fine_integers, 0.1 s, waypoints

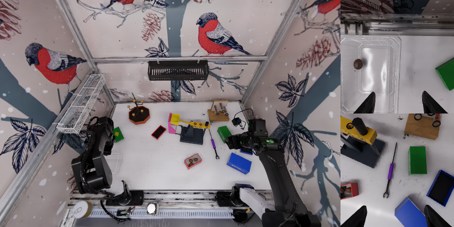R 255 -292 216, 55 15 -82, 27 -96 0, 76. L 243 440 117, -2 33 -94, 100 3 -1, 60. Camera -121 34 899, 64 2 -77, 1 -100 -2
25518,-29221,21554,-28966,-3919,-9053,7622,24333,43952,11653,-20049,-20606,-3338,6006

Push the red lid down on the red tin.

25521,-29201,21536,-28956,-3875,-9035,7570,24583,44056,11686,-20030,-20597,-3465,5974
